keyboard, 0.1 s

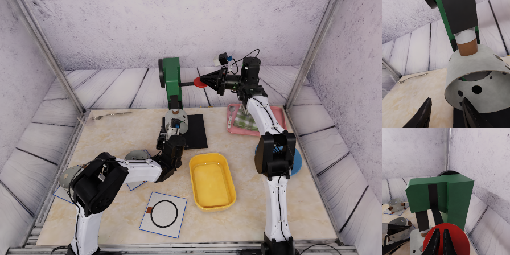R 39 529 708, -97 2 24, 24 -1 97, 4. L -117 714 601, -22 13 97, 92 35 16, 39. Camera 875, -1 76 65, 100 2 0

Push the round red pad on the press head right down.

R> r7 i1 e1 x1
